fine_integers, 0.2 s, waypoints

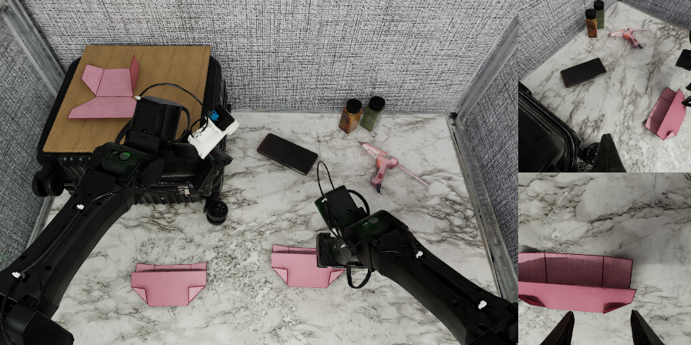R 280 -158 80, 21 7 -97, 1 -100 -7, 52. L 412 72 256, 44 -63 -64, -81 -58 2, 0. Camera 2 -10 862, 53 2 -85, 2 -100 -1
27963,-15761,8017,-30521,-92,-3255,5202,41222,7245,25587,22592,-11406,10362,0

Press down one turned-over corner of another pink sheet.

27426,-13814,8542,-29143,-3436,-6791,2898,37896,1388,19144,20762,-13730,7641,0
